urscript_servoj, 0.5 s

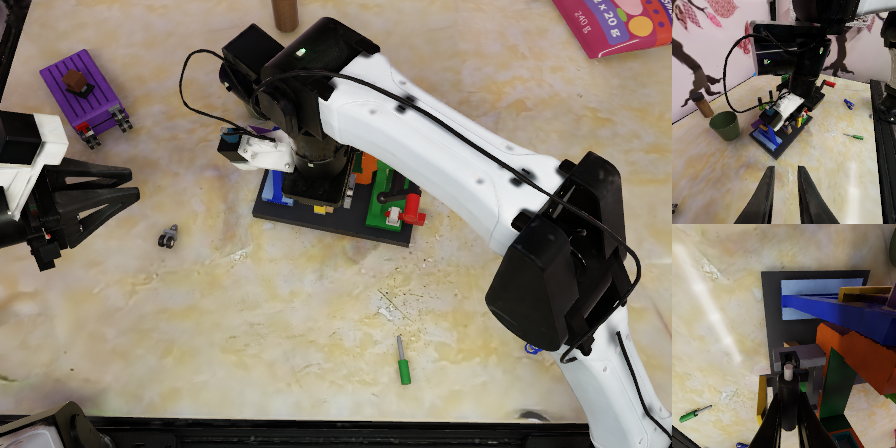R joints 48 133 129 -82 5 -30, 319 33 108, 11 -2 -99, 97 -21 12, 15. L joints 21 66 52 -57 72 69, 249 230 234, 44 -85 -30, -89 -46 0, 21. Camera -2 12 712, 41 1 -91, 1 -100 -1
servoj([0.8373, 2.3245, 2.2428, -1.4328, 0.0907, -0.5177]) # right
rq_move(213) # right
servoj([0.3605, 1.1522, 0.9037, -0.9896, 1.2554, 1.2122]) # left
rq_move(198) # left

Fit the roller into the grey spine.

servoj([0.8394, 2.3056, 2.2237, -1.4138, 0.0845, -0.5323]) # right
rq_move(255) # right
rq_move(196) # left
